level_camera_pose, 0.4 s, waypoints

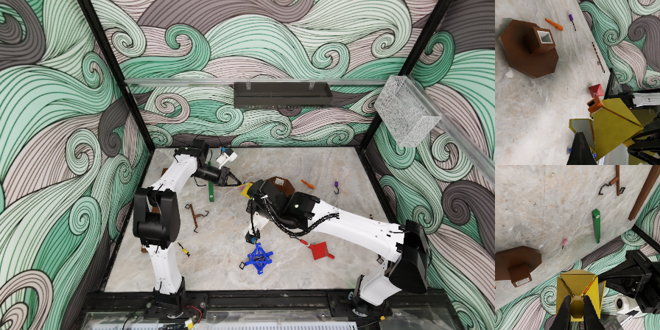R 23 666 402, -38 72 59, -86 -51 8, 13. L -32 684 499, 88 48 -4, 40 -77 -50, 0. Camera 876, 0 76 65, 100 -1 0
R506667350462572559414449508013 L492671375588548496540423450000

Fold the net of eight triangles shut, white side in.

R503671346452575547418443508000 L491670371592539492531418452000
